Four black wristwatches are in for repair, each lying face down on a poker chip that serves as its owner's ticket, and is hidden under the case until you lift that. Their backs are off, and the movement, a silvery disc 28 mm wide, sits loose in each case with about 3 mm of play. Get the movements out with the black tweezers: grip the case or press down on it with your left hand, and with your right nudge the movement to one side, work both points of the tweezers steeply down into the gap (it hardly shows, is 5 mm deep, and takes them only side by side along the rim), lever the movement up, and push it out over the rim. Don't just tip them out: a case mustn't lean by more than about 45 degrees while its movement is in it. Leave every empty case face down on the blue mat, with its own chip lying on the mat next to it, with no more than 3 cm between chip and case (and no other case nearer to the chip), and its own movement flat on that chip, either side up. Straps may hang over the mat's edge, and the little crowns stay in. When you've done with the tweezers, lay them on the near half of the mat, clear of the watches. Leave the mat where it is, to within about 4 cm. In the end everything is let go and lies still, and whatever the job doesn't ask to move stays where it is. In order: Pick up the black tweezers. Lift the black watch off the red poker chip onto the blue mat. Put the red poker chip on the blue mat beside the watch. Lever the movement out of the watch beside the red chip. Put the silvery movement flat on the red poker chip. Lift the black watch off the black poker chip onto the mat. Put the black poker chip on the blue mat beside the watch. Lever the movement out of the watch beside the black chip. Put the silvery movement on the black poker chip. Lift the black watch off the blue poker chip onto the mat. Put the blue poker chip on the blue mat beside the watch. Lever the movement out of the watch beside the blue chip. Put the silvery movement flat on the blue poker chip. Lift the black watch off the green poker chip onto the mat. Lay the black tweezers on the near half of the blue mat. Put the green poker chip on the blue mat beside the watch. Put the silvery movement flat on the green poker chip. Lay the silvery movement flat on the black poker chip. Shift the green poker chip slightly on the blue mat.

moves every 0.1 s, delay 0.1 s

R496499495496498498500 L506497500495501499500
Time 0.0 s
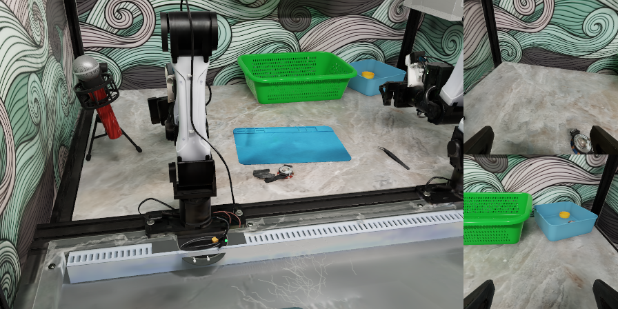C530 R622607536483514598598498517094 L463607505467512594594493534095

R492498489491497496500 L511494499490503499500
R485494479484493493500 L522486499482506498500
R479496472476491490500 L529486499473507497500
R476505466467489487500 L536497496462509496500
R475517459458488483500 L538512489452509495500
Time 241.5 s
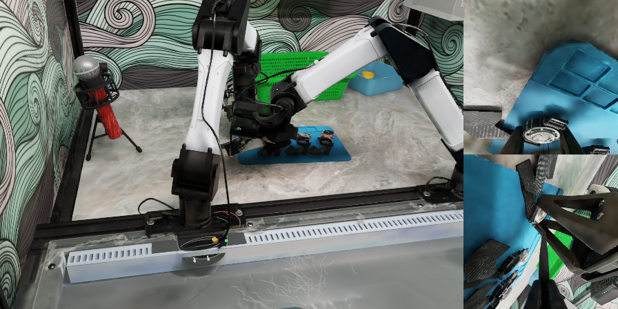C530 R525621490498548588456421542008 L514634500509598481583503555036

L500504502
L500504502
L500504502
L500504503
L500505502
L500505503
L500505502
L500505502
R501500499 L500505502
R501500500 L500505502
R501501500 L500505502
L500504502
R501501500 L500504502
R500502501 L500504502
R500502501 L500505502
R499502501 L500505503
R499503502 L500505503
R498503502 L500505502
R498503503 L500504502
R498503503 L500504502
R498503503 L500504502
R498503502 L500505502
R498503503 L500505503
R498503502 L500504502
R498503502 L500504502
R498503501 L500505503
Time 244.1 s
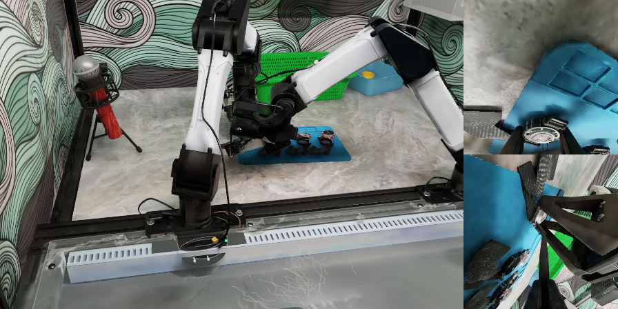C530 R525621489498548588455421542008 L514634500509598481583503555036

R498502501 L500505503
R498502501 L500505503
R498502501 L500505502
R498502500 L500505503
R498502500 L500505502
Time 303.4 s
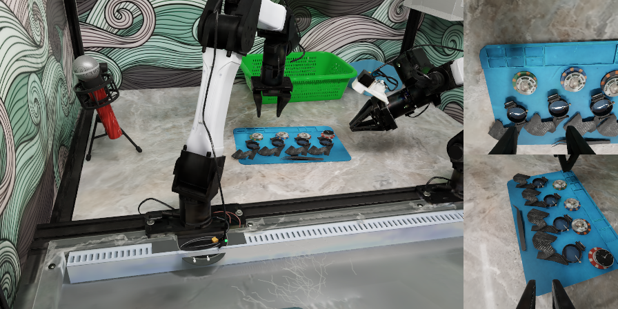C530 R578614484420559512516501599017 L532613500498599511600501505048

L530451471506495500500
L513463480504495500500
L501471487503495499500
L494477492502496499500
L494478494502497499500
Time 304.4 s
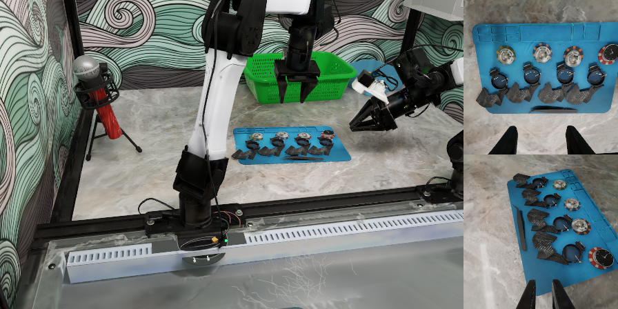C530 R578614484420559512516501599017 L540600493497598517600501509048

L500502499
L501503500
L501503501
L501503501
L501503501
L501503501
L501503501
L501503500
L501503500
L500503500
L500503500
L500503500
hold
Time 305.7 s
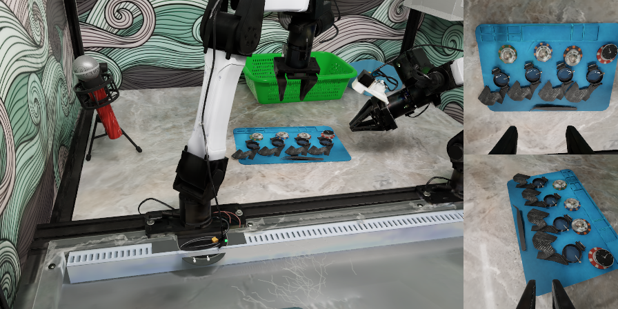C530 R578614484420559512516501599017 L540600493497599516600502510048

hold
hold
hold
hold
hold
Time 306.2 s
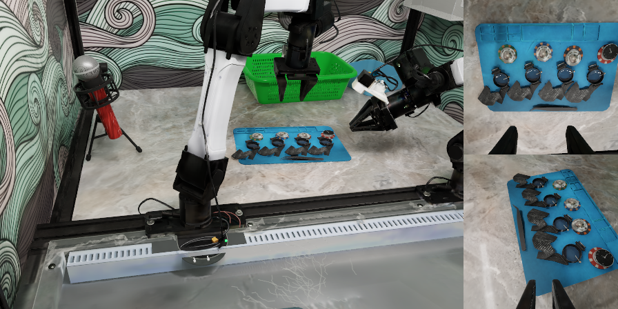C530 R578614484420559512516501599017 L540600493497599516600502510048

hold
hold
hold
hold
hold
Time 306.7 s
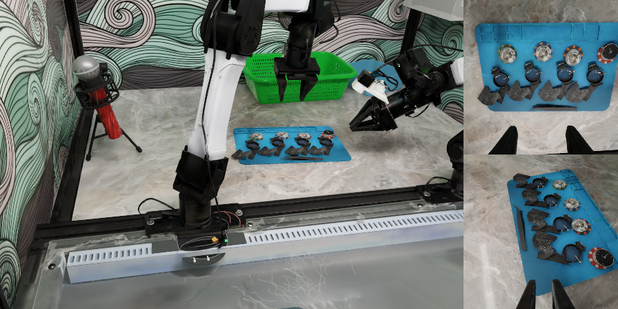C530 R578614484420559512516501599017 L540600493497599516600502510048

hold
hold
hold
hold
hold
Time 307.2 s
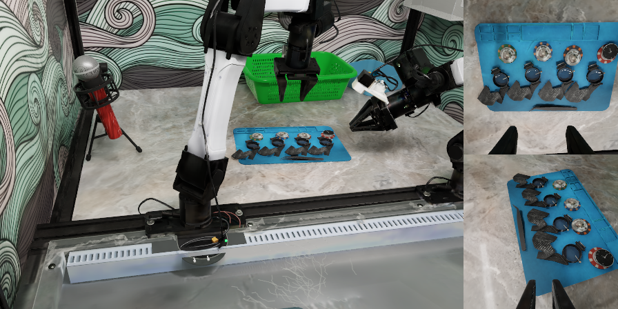C530 R578614484420559512516501599017 L540600493497599516600502510048

done
